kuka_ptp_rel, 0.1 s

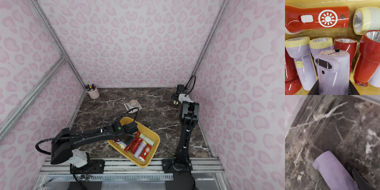R joints -11 133 101 -23 2 4, 572 -414 31, 54 -14 -83, -24 -97 0, 62. L joints -64 91 64 -53 -5 -26, 150 35 89, 13 -11 -99, -59 -80 1, 36. Camera -98 -65 898, 63 -1 -77, -1 -100 0

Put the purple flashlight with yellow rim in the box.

R: PTP_REL {A1 -0.01, A2 0.66, A3 0.53, A4 0.15, A5 0.00, A6 -0.01}
R: GRIP(62.1)
L: PTP_REL {A1 -0.03, A2 0.08, A3 -0.93, A4 1.29, A5 -0.18, A6 0.15}
L: GRIP(0.4)
